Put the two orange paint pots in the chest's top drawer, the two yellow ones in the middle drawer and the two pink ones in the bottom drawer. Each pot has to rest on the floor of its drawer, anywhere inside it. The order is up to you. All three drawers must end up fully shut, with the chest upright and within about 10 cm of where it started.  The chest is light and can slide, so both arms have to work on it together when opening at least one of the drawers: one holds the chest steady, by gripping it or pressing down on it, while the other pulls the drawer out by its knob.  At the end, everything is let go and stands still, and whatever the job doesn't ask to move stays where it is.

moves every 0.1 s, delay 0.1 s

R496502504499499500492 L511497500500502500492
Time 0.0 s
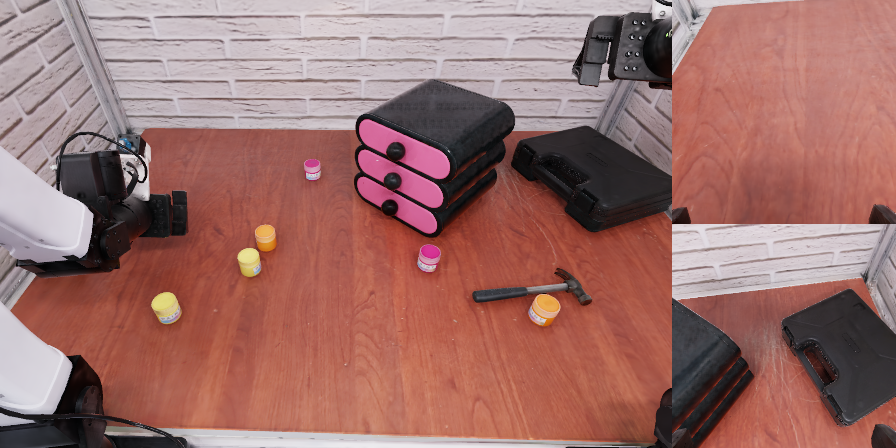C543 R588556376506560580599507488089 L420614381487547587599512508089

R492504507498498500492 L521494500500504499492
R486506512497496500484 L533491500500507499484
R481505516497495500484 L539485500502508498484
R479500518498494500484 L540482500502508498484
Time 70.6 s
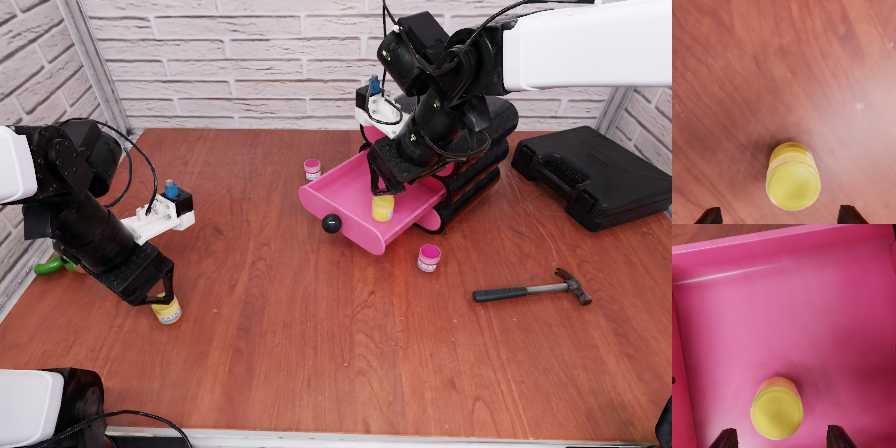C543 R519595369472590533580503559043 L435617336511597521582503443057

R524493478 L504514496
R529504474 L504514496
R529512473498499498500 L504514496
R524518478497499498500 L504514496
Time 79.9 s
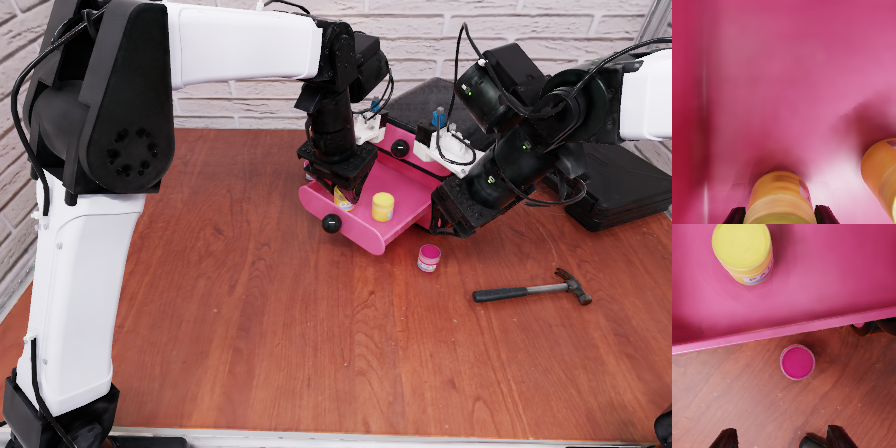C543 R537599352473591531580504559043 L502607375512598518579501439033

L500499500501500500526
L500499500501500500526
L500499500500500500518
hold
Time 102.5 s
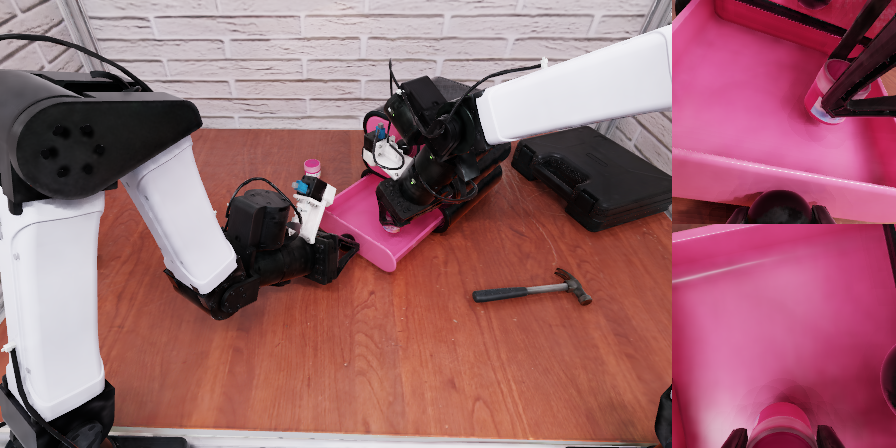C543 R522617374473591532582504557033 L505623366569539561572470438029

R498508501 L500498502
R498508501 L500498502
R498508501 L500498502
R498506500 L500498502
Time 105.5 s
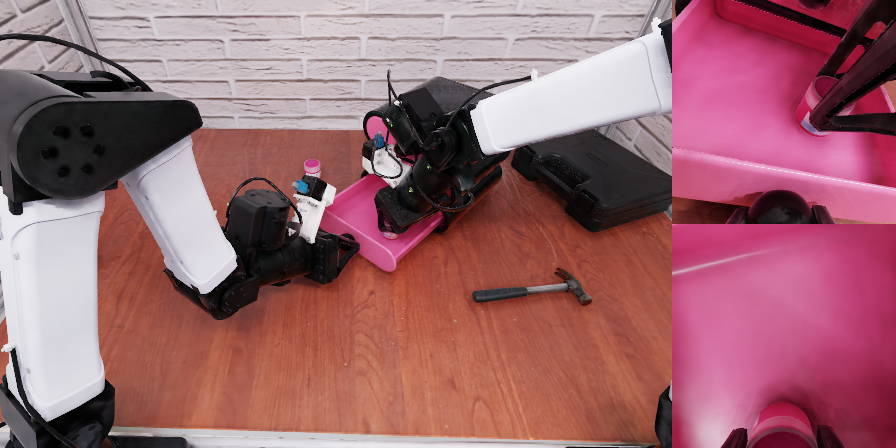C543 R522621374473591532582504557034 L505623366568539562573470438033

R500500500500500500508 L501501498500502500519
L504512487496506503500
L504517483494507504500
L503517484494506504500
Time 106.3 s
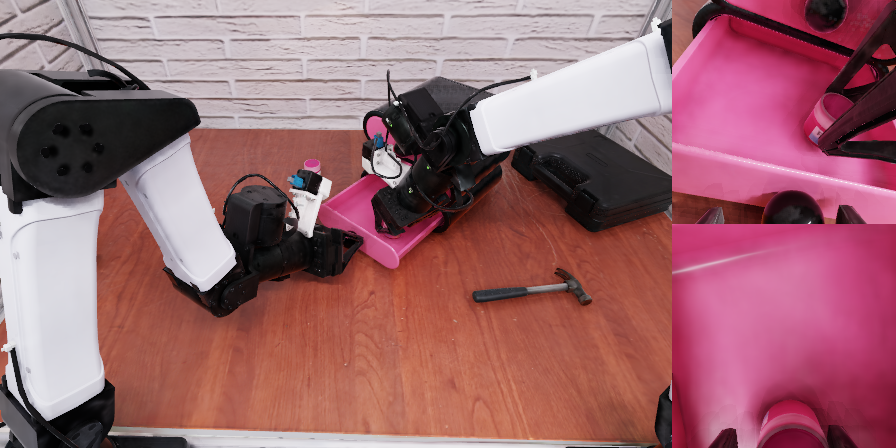C543 R522621374473591532582504557044 L504622368568537563573470439055

R505476493506502504500 L485475507499500505500
R506465490509502506500 L481468518499498508500
R505456490511502507500 L480473528497497512500
R505455490511502507500 L482481533495497515500
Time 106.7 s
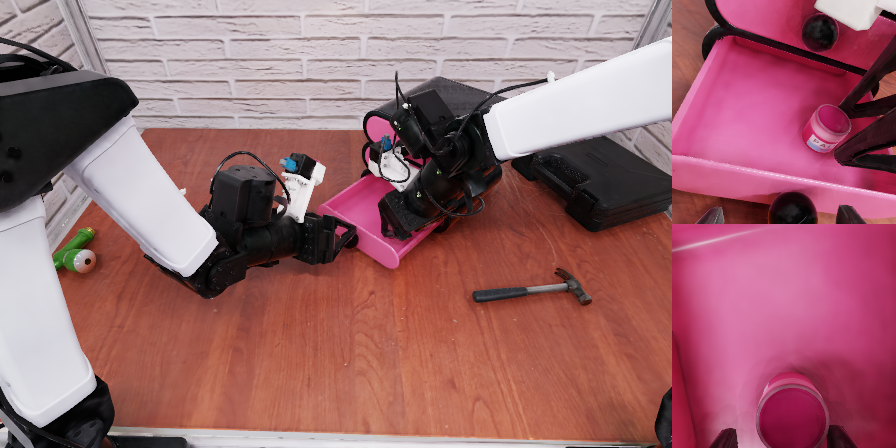C543 R524618370472590534583504556044 L500613370567540563574472439055

R508460489508502505500 L482492535492497518500
R512466487504501503500 L480499534490497520500
R517470486500500500500 L479502536489497520500
R521474485497499498500 L478504538489496520500
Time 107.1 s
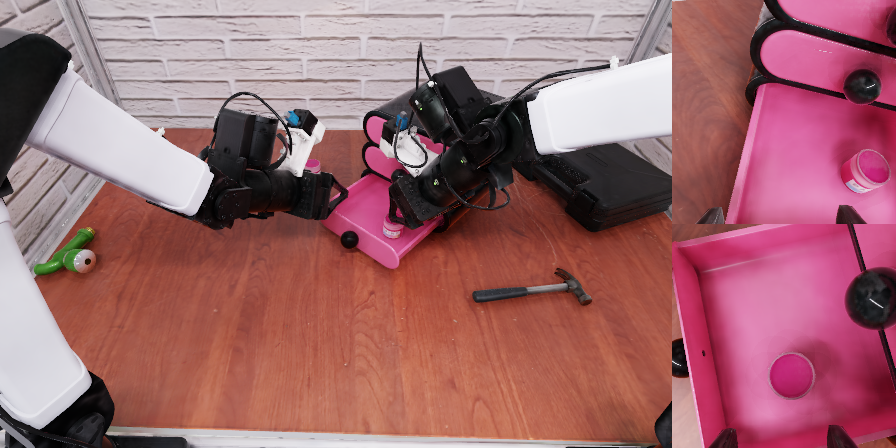C543 R526607367469586541583504556044 L497606382559550563579481441055

R524479484495499496500 L478514538488496521500
R524479486495498496500 L477523537486496521500
R519479491496497497500 L476525537486497521500
R513479494498497498500 L476522538486497520500
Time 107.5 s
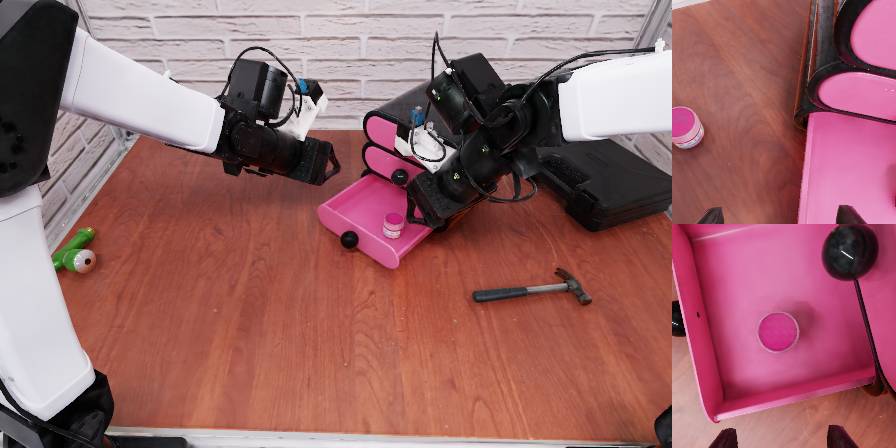C543 R532604362473589536583503555044 L493605396549563560582489444055

R509480495499497499500 L477518534488497518500
R508481495 L479516529489497516500
R506481497 L482516515491498512500
R506480499501498501500 L485515510492498509500
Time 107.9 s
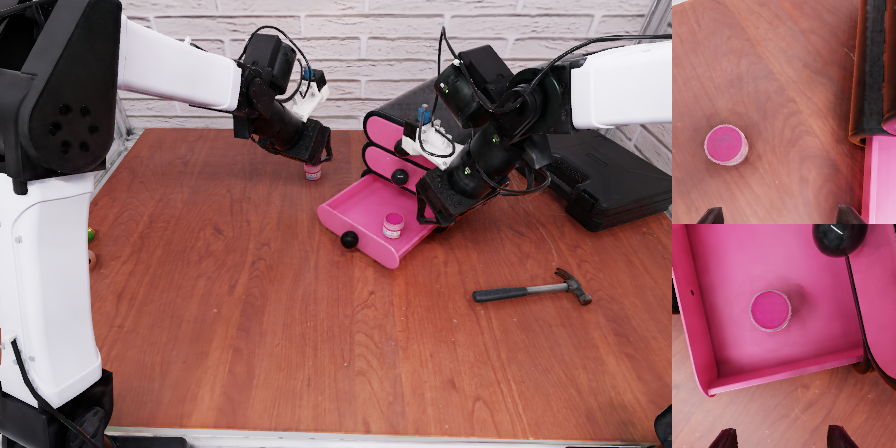C543 R535603361475591532583502556044 L489607408538574555584497446055

R506480500 L486514507493498508500
R507479500 L488510512495498507500
R508480500 L488508515496498506500
R508479500502498502500 L488507516497498506500
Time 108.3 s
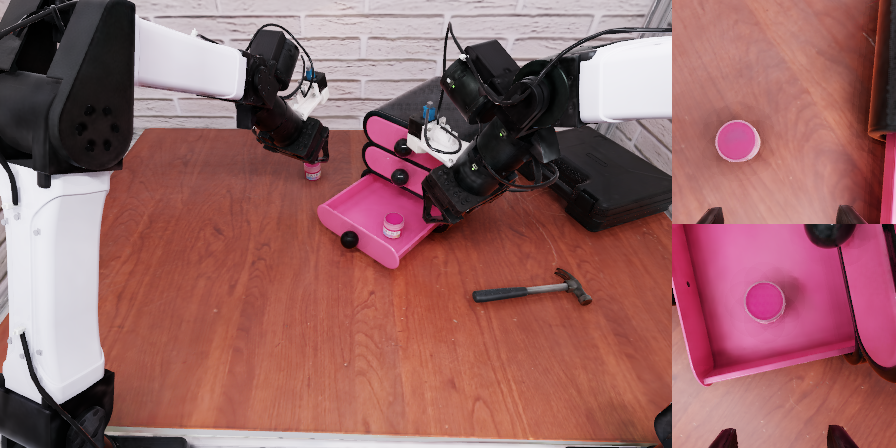C543 R537602360476592531582502557044 L487609409534579551584498446055

R508479500502498502500 L488508515497498506500
R507480501502499502500 L489509514497498505500
R506480501503499503500 L489509513496498505500
R505480501503498503500 L489508512497497504500
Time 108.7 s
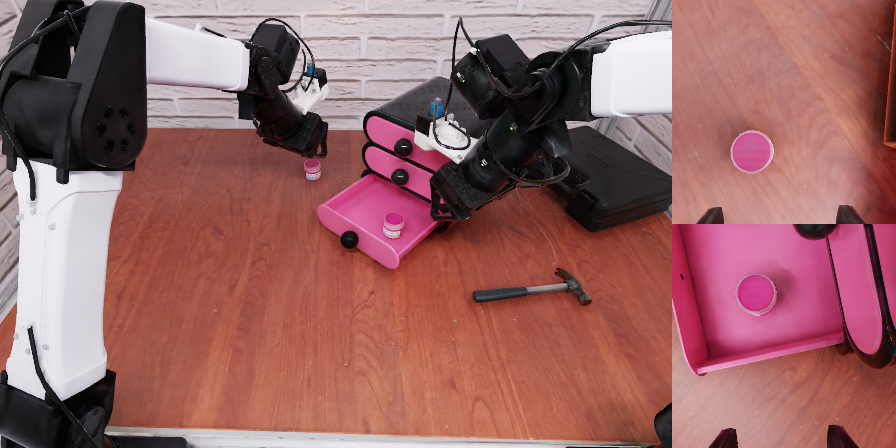C543 R539600360476592530582503557044 L486609413532581549584500446055

R505480501503498503500 L489508512497497504500
R506481501503498502500 L489508511497498505500
R505482501503498502500 L490508512497498505500
R503482501503499502500 L491508509498498504500
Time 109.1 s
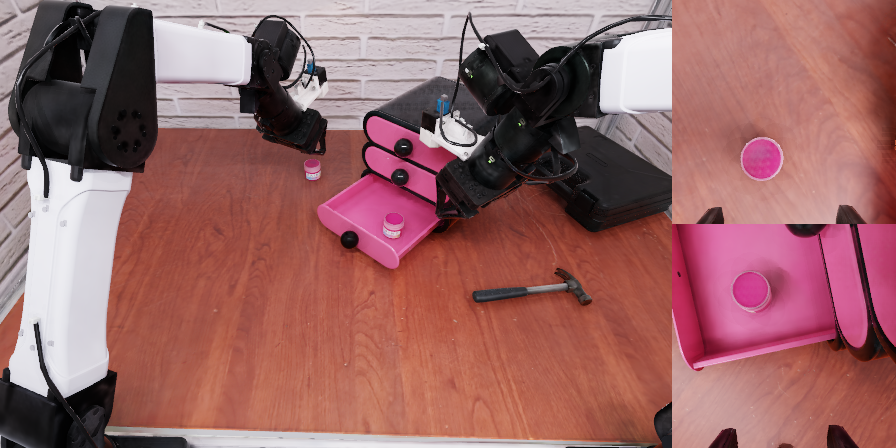C543 R541599360476592530582503557044 L486609416530583548584500446055

R502482501503499503500 L491508506498498503500
R501483502503499503500 L491509504498498503500
R500483502503499503500 L491508505499497503500
R500483502503499503500 L492507506499497502500
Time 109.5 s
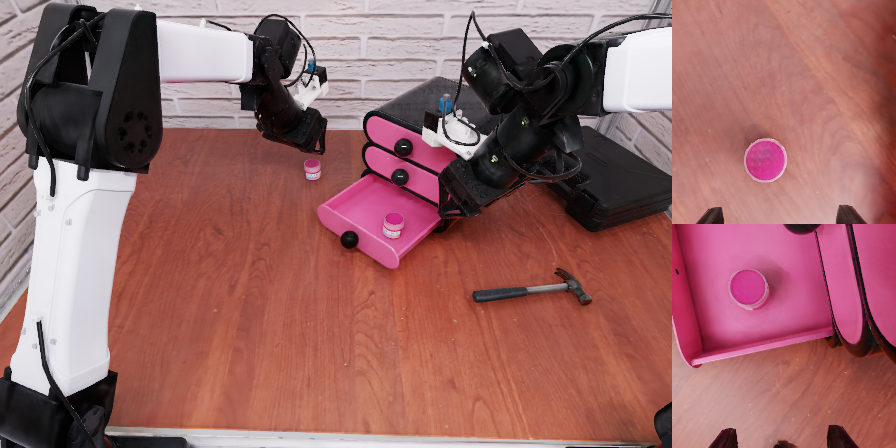C543 R542599360476592530582503557044 L485609416530583547584501446055

R500483502503499503500 L492507506499497502500
R500485502503499502500 L493506505
R500491501 L495504503
R500498499 L498501502
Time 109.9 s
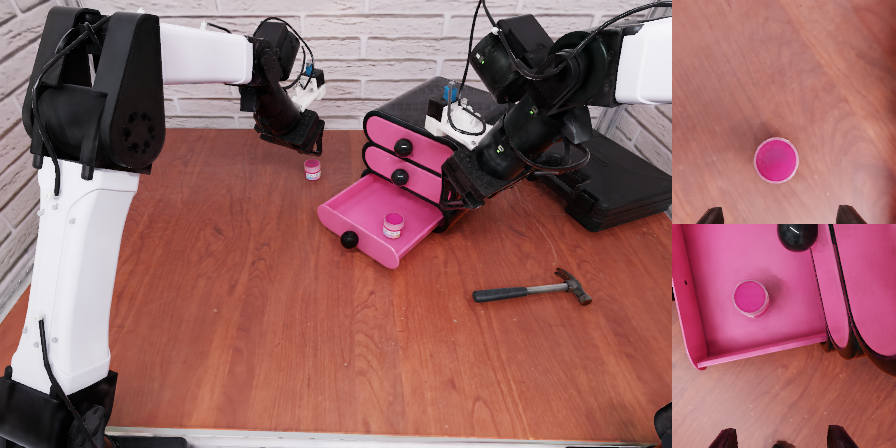C543 R542595360474591533582503557044 L483611417527584546585502447055

R501502499
L501498501
hold
hold
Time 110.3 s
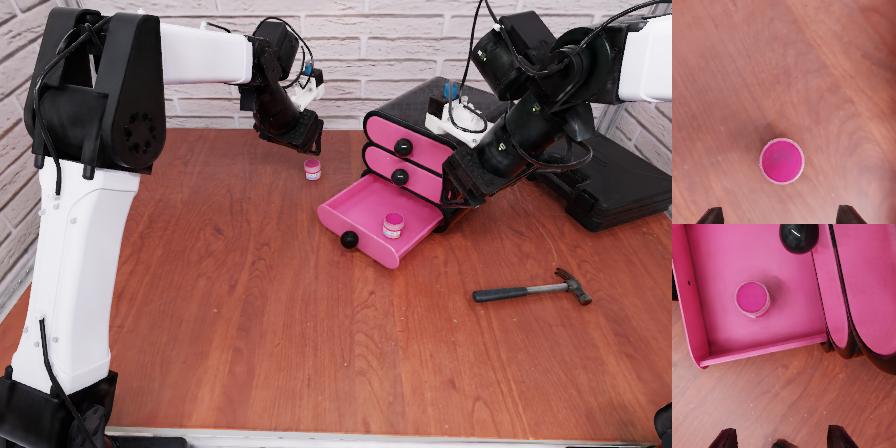C543 R542594360474591533582503558044 L483611418527584547585502448055

hold
L503510503
L505519507
L506522508
L507519509
L507510509503500499500
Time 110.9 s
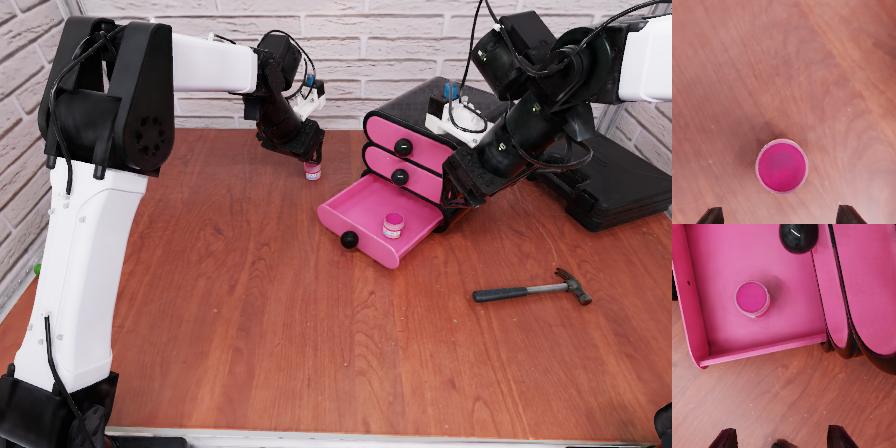C543 R542594360474591533582503558044 L483617418526586544585501448055

L507504510504500499500
L507502511504500499500
L507504510504500499500
L507506509503500499500
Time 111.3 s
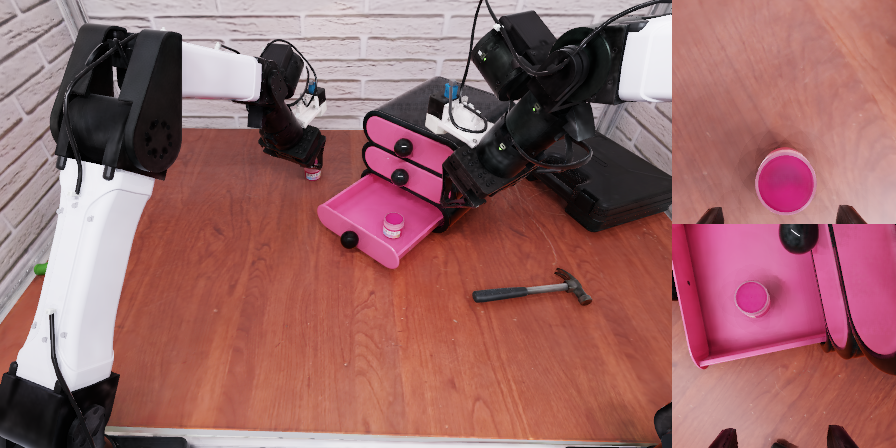C543 R542594360474591533582503558044 L483620420525586545585502448055

L506507508
L506507508
L507506508503500499500
L506503507503500499500
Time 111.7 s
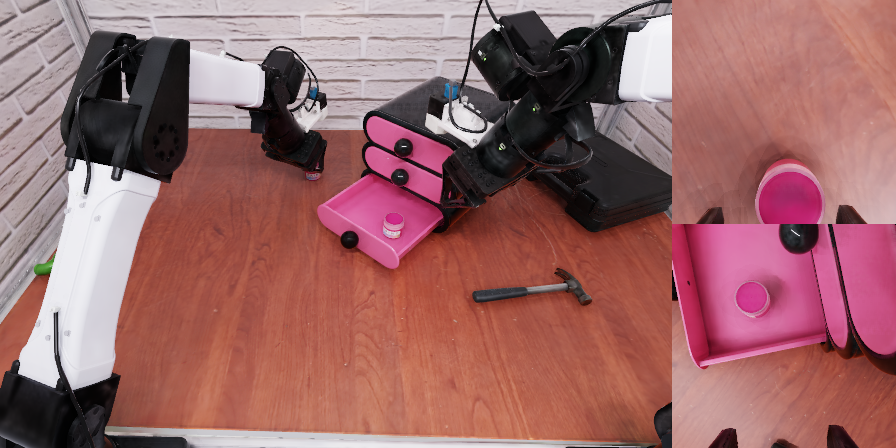C543 R542594360474591533582503558044 L484624421525586545585502448055

L507503507503500498500
L507503507503500498500
L507502507503501498500
L507500506
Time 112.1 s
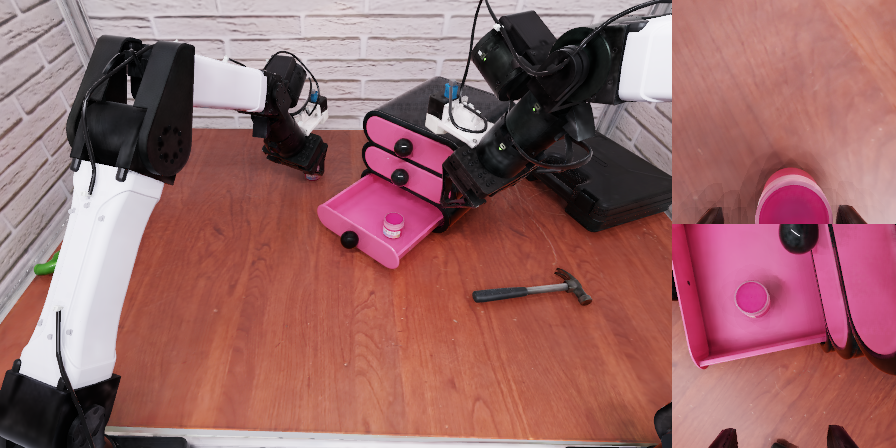C543 R542594360474591533582503558044 L484626422525586545586502448055

L507498505
L507497504
L506497503
L506497503
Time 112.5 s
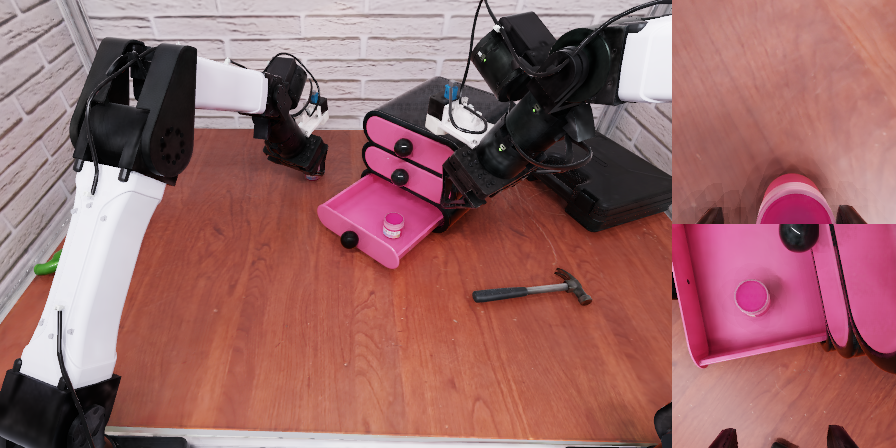C543 R542595360474591532582503558044 L484626423525585546586502448055

L506498502
L505499500
L505500499
L504500499
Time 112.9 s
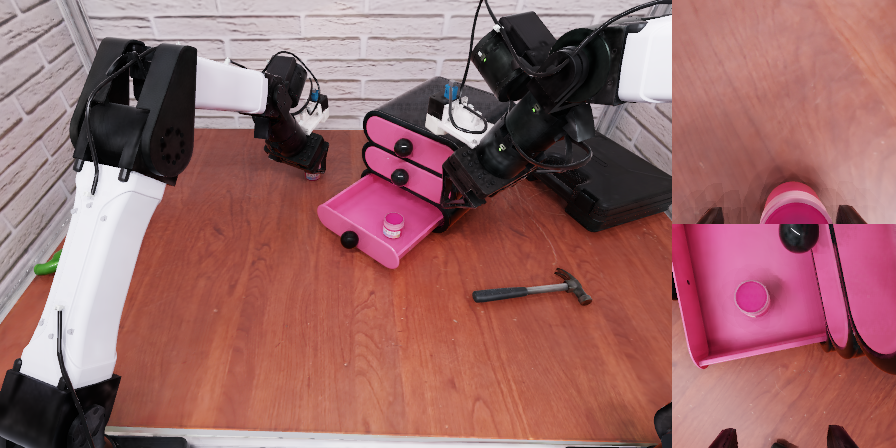C543 R542595360474591532582503558044 L485625424526584547586502448055

L502501498
L500502498
L499501499
hold
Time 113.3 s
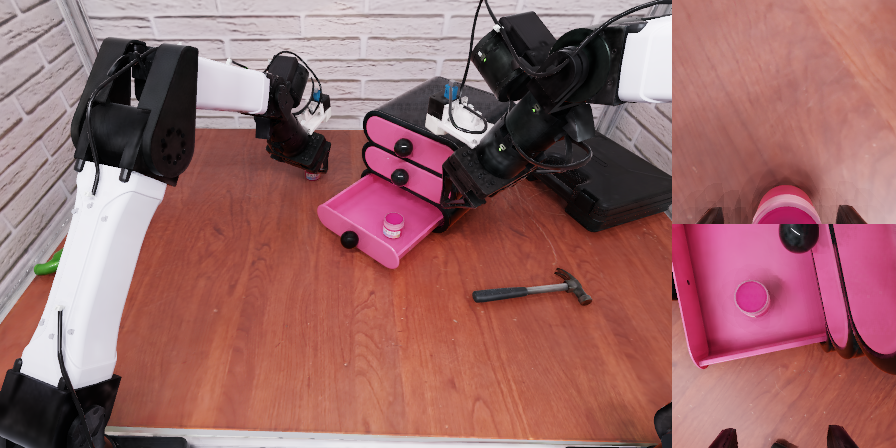C543 R542595360474591532582503558044 L486625424527584547585502448055

L499501499
L499502499
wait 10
L499501499499499501492
L499501499499499501492
L499501499499499501484
L499500499499499501484
L500499500500499500484
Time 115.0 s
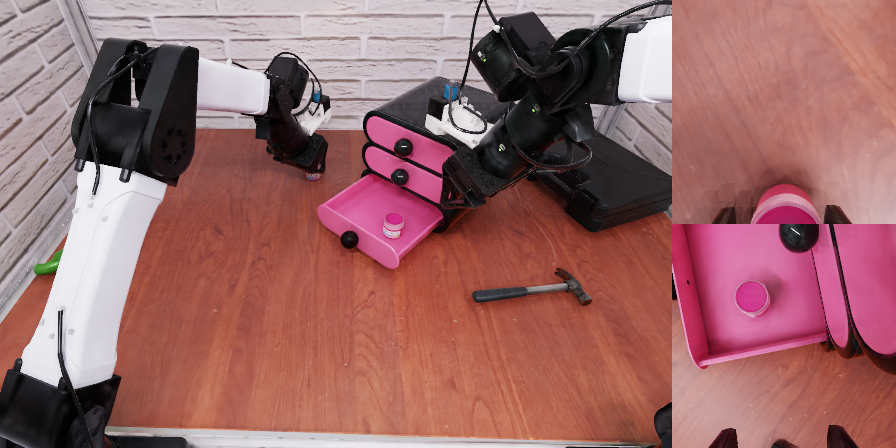C543 R542595360474591532582503558044 L486626423527584547585502448039

L500499501500500500484
L500498501501500500484
L500498501501500500484
L500498501501500500492
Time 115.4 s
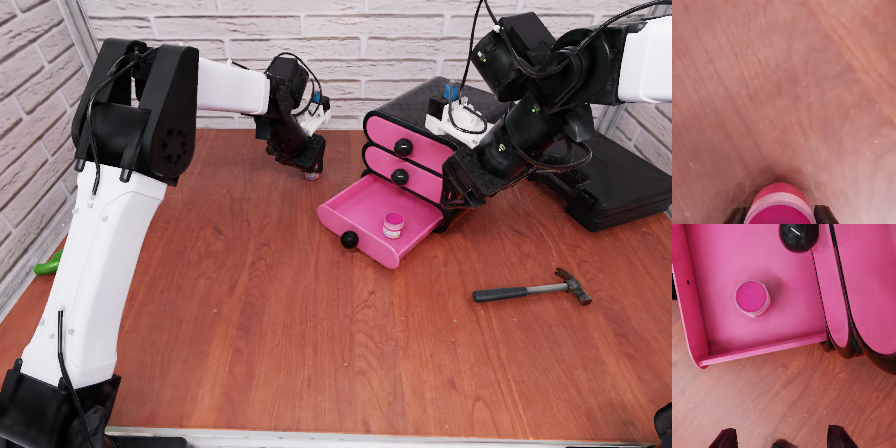C543 R542595360474591532582503558044 L486626423527584546585502448032

L500498501501500500492
L500488498501500500492
L500477495
L501465486
L501454478500501500490
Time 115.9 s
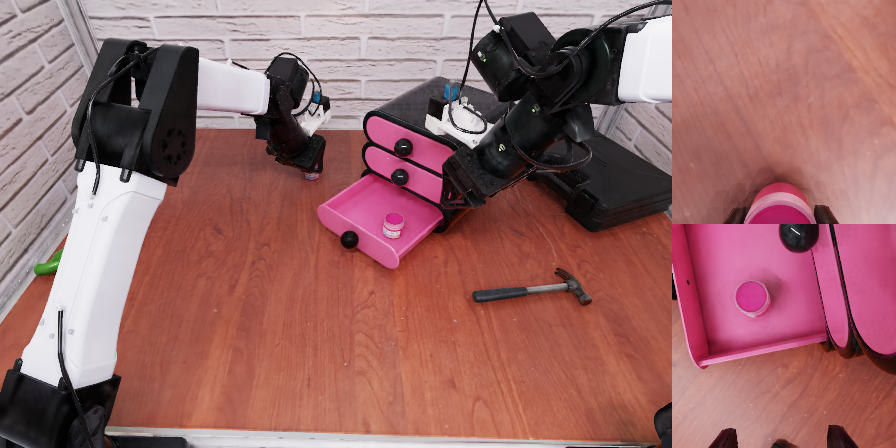C543 R542595360474591532582503558044 L486626423526585546585502448032

L503446471501502499490
L506441469503503498490
L508447465504503498490
L510456462503502499490
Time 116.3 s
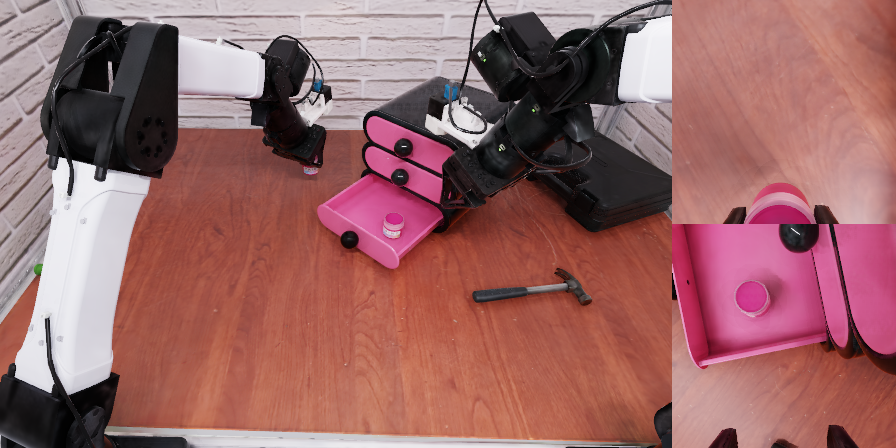C543 R542595360474591532582503558044 L487616415526586544584502446032

L512465460502502499490
L513469460502502499490
L515473460502501498490
L516475461503501498490
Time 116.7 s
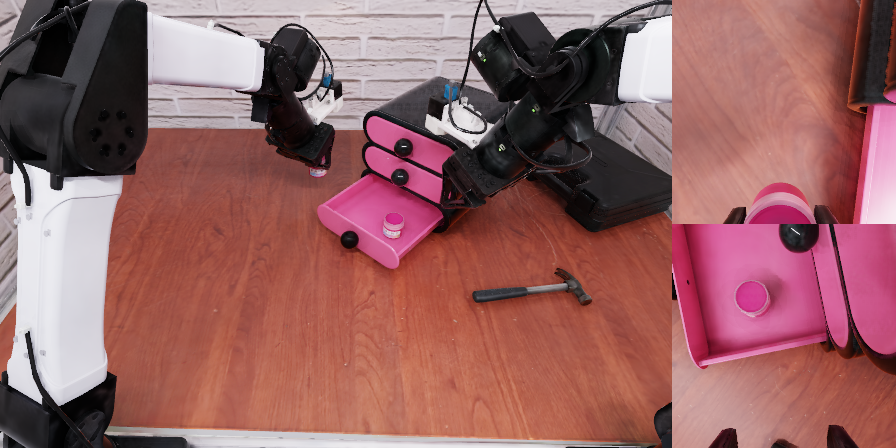C543 R542595360474591532582503558044 L491609402527586543582502443032

L519481467504501498490
L521486473505500497490
L523492483505500497490
L524495489505499496490
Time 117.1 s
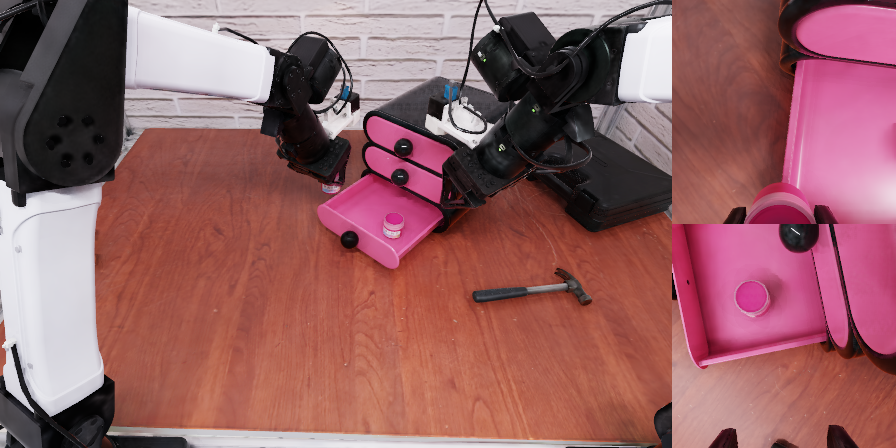C543 R542595360474591532582503558044 L498609389528587540580501440032

L523495496506499496490
L521498499506499496490
L516501501505499497490
L513505502504499498490
